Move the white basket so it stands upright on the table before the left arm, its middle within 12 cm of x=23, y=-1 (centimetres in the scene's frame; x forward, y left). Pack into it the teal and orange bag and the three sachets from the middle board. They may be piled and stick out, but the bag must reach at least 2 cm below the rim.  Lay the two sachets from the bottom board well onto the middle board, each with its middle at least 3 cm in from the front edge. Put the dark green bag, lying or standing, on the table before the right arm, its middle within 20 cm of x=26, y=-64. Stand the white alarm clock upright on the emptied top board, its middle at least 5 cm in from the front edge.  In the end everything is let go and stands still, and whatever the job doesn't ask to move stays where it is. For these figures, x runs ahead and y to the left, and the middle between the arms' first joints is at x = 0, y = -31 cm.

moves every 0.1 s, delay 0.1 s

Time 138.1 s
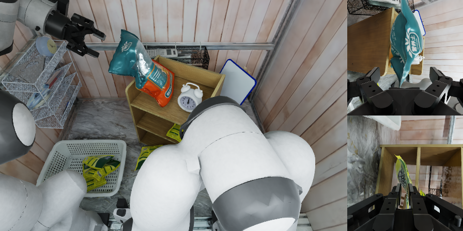C551 R477681325505518598500402518012e526564282 L442588397584555499554417483085e421554284

R521446512511505498490
R519451519510505498490
R512465527507505498490
R505478531504505499490
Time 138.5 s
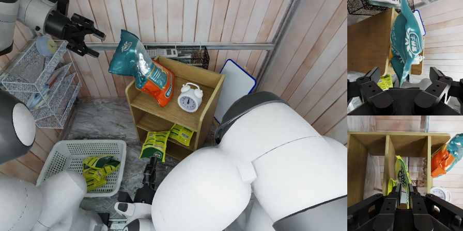C551 R484660329512503599497400503012e539558277 L442588397584555499554417483085e421554284

R500492522502503499490
R497497523501504499490
R494500526500504500490
R491503536500506500490
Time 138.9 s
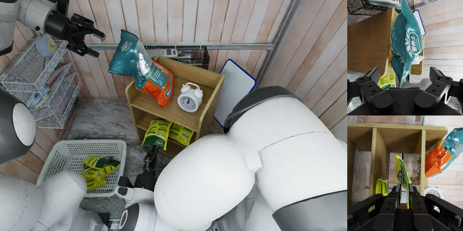C551 R485656339518500598496400500012e541558280 L442588397584555499554417483085e421554284

R490508538499506500490
R488512532498505500490
R489511531498504501490
R489510533498504501490
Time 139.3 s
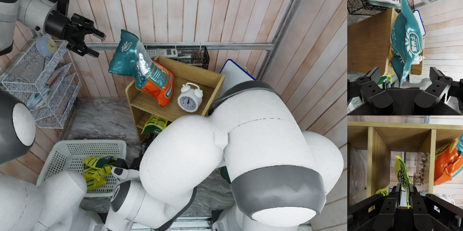C551 R481659353526501596497400502012e534561287 L442588397584555499554417483085e421554284

R490510533498505500490
R492512530498504500490
R496511526499503500490
R499509519
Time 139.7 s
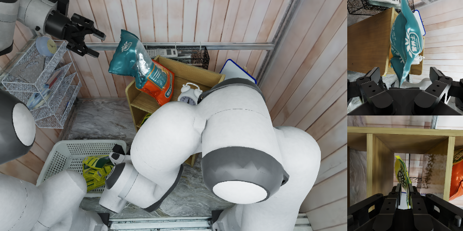C551 R479663366532504595497400505012e528564293 L442588397584555499554417483085e421554284

R501508514
R502507511
R505507510
R504505509
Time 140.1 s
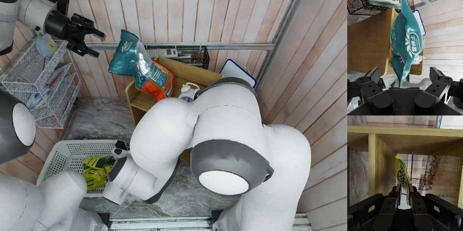C551 R480667372533504594497400505012e525566296 L442588397584555499554417483085e421554284

R502505506
R501504505
R501502502500501501516
R500501501499501501516
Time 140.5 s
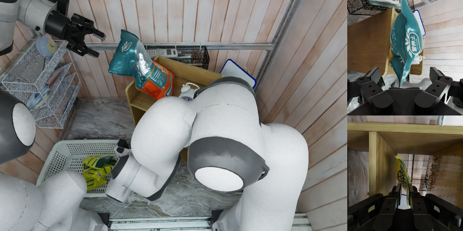C551 R480668374533504594497400505012e525567297 L442588397584555499554417483085e421554284

R499500497499501500524
R498498494499500500515
R498498494500500500506
R499498496
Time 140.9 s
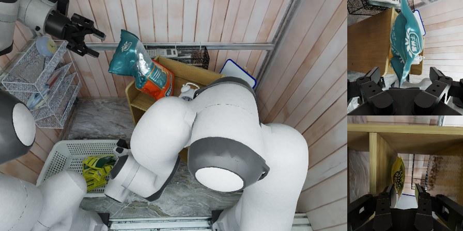C551 R480668373533504594498400505036e525567297 L442588397584555499554417483085e421554284

hold
hold
hold
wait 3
R498499486500498500500 L509507501
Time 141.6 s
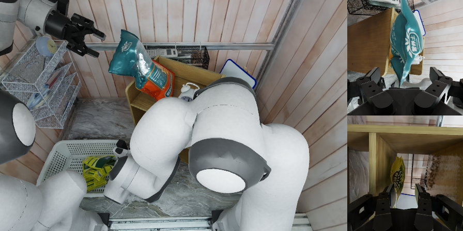C551 R480667373533504594497400505036e525566296 L442588397584555499554417483085e422554284

R495497471500495500500 L519514503
R497491461499494501500 L526519504
R501486463498495501500 L524517504
R502490483 L512509502
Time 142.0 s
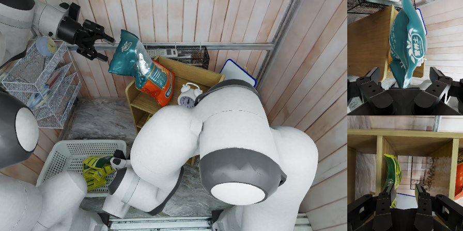C551 R478665361527505596498400506036e528564292 L450594398584555499554418483085e423554283

R507486491498500502500 L509507501
R513479492496502503500 L511507501
R516468487494501503500 L516511502
R510477489496500502500 L512507502
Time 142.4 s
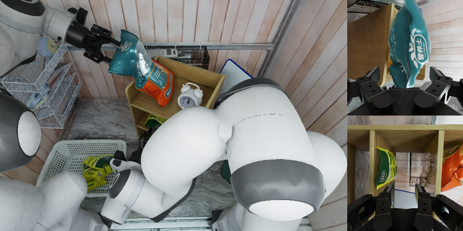C551 R481658356527510596501401510036e538559286 L455598399584555499554418483085e424554283

R511483493496501502500 L506504501
R513482494495503502500 L503502500
R517468491494503503500 L506504500
R512475492496501502500 L505502500
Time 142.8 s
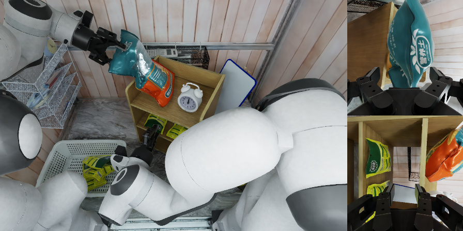C551 R486648353530517594505401516036e552555279 L457600399584555499554417483085e425554283

R514483495496502502500 L504501500
R517482498495504503500 L503502500
R521470497493505505500 L502502500
R514478496495502503500 L502502500
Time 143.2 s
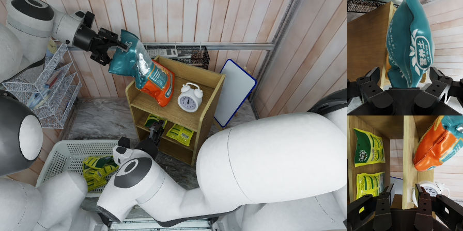C551 R493638351533525591510403522036e567554273 L458600399584555499554417483085e425554282

R516484498495503503500 L502501500501500500460
R519484501494506504500 L502501500501500500460
R524471501492507505500 L502502500500500500460
R516478499495504503500 L501505500499500500469
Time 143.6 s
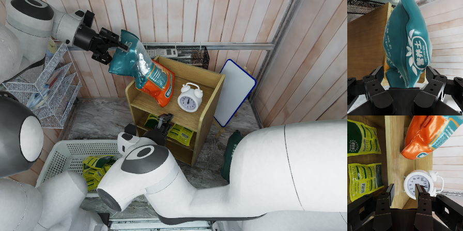C551 R500629350537534586518406529036e581556268 L459599399584554500553417482067e425555282

R516485501495504503500 L501507501499500500460
R520484503494507505500 L501507501499500501460
R526473504492508506500 L501506501500500501460
R517480502495505504500 L501506501500500501460
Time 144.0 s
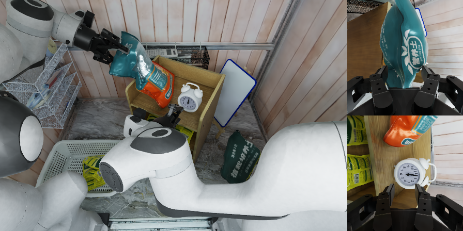C551 R509620351542544580527410535036e590559265 L459599399585553499552417482058e425555282

R516487503495505503500e510506491 L502507501
R520485505494507504500 L502507501
R527474507492509506500 L502507501
R516482503495505504500 L502506501
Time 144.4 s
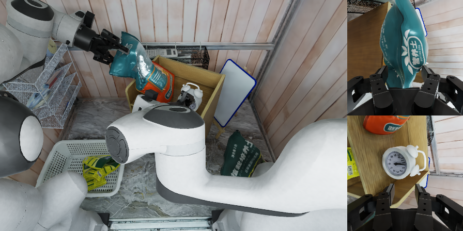C551 R517612353546553571536415539036e596562262 L459599399584553499553417482058e425555282

R514488502495505503500 L503506501
R519486504494507504500 L503506501
R527476507492509506500 L503506501
R531470508491510508500 L503495501
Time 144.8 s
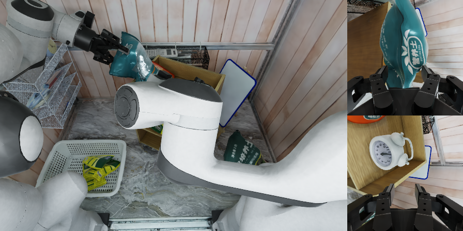C551 R525605354549562562545422542036e600564260 L459599399584553500553417482057e425555282

R534470507490512508500 L503484501
R537466509488513508500 L503467497
R537465510488513508500 L500455492499500500460
R519480506493507504500 L498452489499500499460
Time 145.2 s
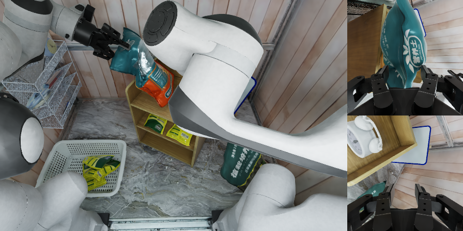C551 R541592357550576543562435543036e601565259 L460592399583555500554418482054e426555281

R503494503 L499458490500500499460
R495504498 L500466492500500498460
R499502499 L501476494500500498460
L500479496
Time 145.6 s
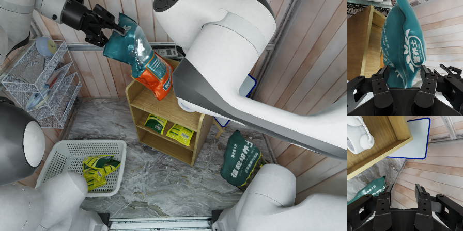C551 R543589358550578538565438544036e599564260 L460578395583555500554418482054e427555279

L500480496
L500478495
L500480495
L500484497
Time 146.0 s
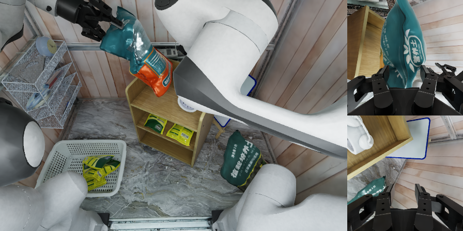C551 R543589358550578538565438544036e599564260 L460573393583555500554418482053e427555278

L500486498
L500486498500501499460
L500487497500501499460
L500487498500500499460
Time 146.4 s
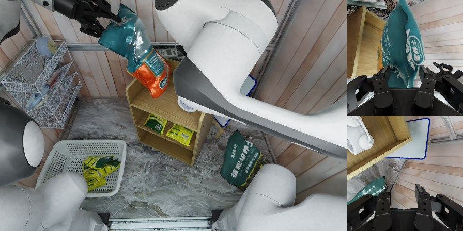C551 R543589358550578538565438544036e599564260 L460569392583555499554418482050e427555278

L499488498500500499460
L500491498
L500493498
L500495500
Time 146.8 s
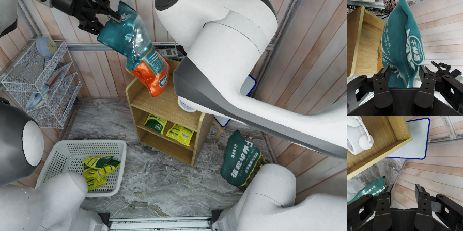C551 R543589358550578538565438544036e599564260 L460567392583556499555418482049e427555278

L500495500
L500494500
L500495500
L500497500
hold
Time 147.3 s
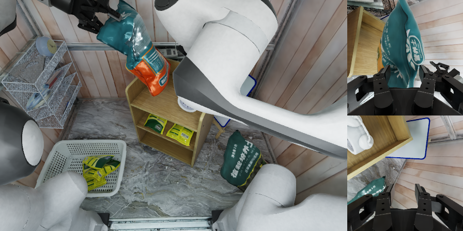C551 R543589358550578538565438544036e599564260 L460566392584555499554418482049e427555278

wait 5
L495504486496501504490
L490508472491503509490
L486511463489504512490
L487509467489504511490
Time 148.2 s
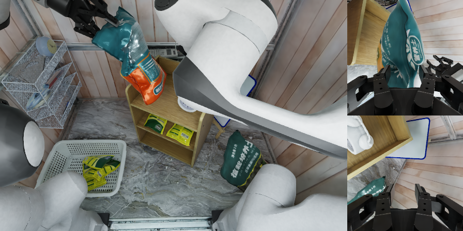C551 R543589358550578538565438544036e599564260 L457568384579561492560421487049e427555277

L488511469490504511490
L487511468490504512490
L486513469491503513490
L486515470492503513490
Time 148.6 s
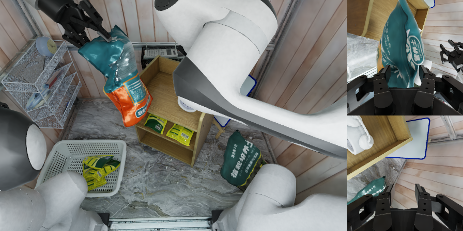C551 R543589358550578538565438544036e599564260 L452572371568570478571430495049e429555275

L485521473494502515490
L485524475496501516490
L485527477498500517490
L485529480499500518490
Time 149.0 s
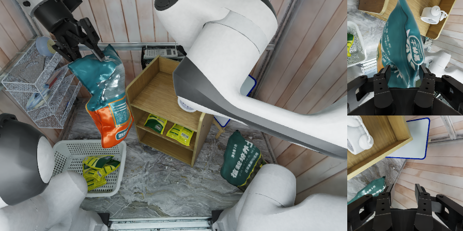C551 R543589358550578538565438544036e599564260 L447580361551581471584446499049e434557271

L484531484501500519490
L485533486503500519490
L485534488504500519490
L484535489505500519490e520515472
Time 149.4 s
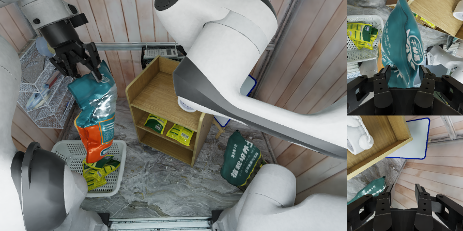C551 R543589358550578538565438544036e599564260 L441593355529592473595470499049e442561262

L483534492505499519490e519517472
L483533492506499519490
L483534492506499519490
L484534493506500519460
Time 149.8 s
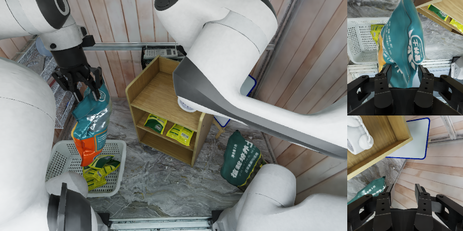C551 R543589358550578538565438544036e599564260 L436606352505598480600495500042e451568252

L483536492504500519461
L483536494504500518472
L484535495504500518481
L500500500500500500491
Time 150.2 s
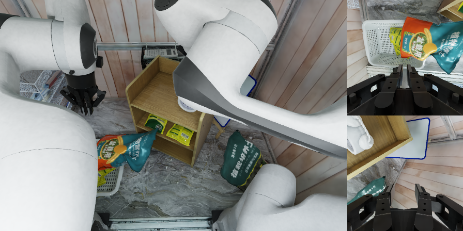C551 R543589358550578538565438544036e599564260 L431620349480597487598520502005e459577243

L500500500500500500500
L494495502
L492512498500501506500
L499505497
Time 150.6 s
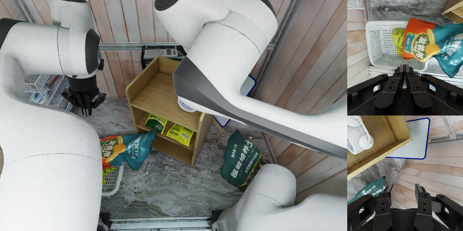C551 R543589358550578538565438544036e599564260 L431621350479597488598521503001e460579242

L496497499
L495500498
L496502499
L497501499
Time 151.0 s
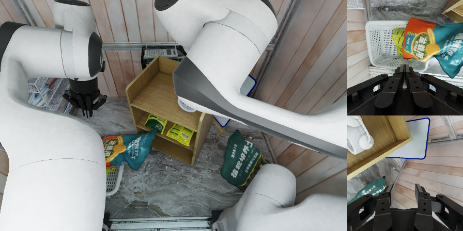C551 R543589358550578538565438544036e599564260 L431621349478597488598522502001e461580241

L498501500
hold
hold
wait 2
L511507495503502503514
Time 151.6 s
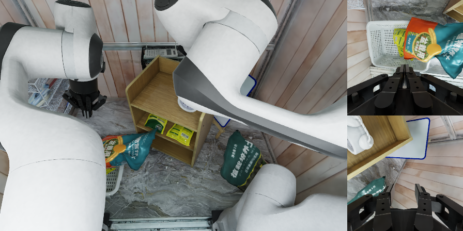C551 R543589358550578538565438544036e599564260 L430621349478597488597523502001e461581240

L522514491505505506512
L531520487507506508522
L530521488507505507513
L526519491506505506524
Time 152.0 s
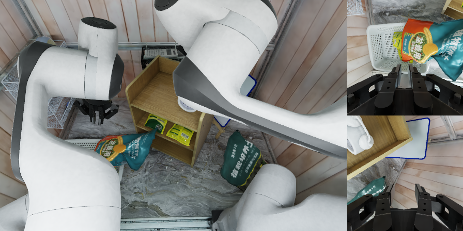C551 R543589358550578538565438544036e599564260 L439627345468595497595531497018e461589231

L527519491506506507515
L528519490507506507525
L528519490507505507518
L526520490506505507522
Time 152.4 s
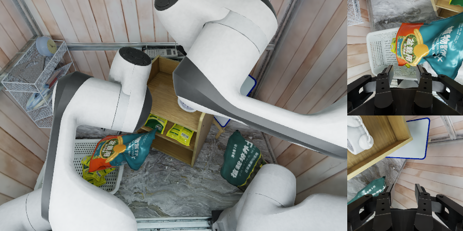C551 R543589358550578538565438544036e599564260 L450634341459591509590542492045e459601220

L527520491505505508512
L527522491505505509521
L526523492506505509512
L525524493505505510518
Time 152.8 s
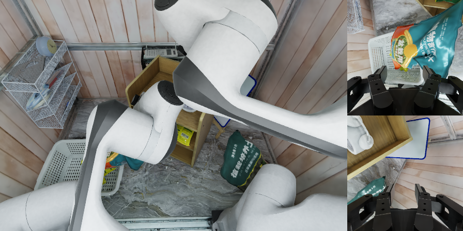C551 R543589358550578538565438544036e599564260 L461642337449584520584554489065e456610213

L523525493504505511511e493511492
L522527494504504513513e497506496
L520527495504504515506
L515527496503503516505
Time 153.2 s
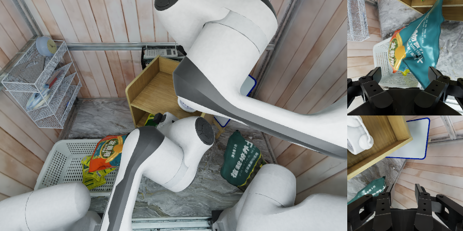C551 R543589358550578538565438544036e599564260 L470652334437572529572568486082e454617210

L511524499502501514500
L507519500501500511500e510501506
L505510501500500506500e506491506
L505508499500501505500
